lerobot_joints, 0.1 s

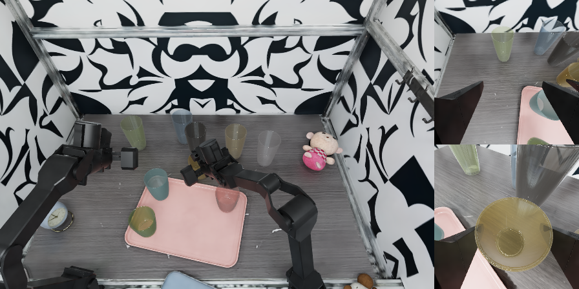R joints 36 115 70 5 1 0, 430 4 74, 62 44 -65, 58 -81 0, 77. L joints -11 73 67 -40 -6 -7, 355 254 231, 70 -3 -72, -4 -100 0, 86. Camera -123 -60 888, 62 0 -79, 0 -100 0
{"right_j1.pos": 35.7, "right_j2.pos": 114.8, "right_j3.pos": 69.6, "right_j4.pos": 5.1, "right_j5.pos": 0.5, "right_j6.pos": 0.0, "right_grip.pos": 89, "left_j1.pos": -11.3, "left_j2.pos": 73.1, "left_j3.pos": 67.3, "left_j4.pos": -40.5, "left_j5.pos": -6.3, "left_j6.pos": -6.5, "left_grip.pos": 100}

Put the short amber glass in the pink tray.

{"right_j1.pos": 35.7, "right_j2.pos": 114.5, "right_j3.pos": 69.6, "right_j4.pos": 5.0, "right_j5.pos": 0.2, "right_j6.pos": 0.1, "right_grip.pos": 77, "left_j1.pos": -11.3, "left_j2.pos": 73.1, "left_j3.pos": 67.3, "left_j4.pos": -40.5, "left_j5.pos": -6.3, "left_j6.pos": -6.5, "left_grip.pos": 100}
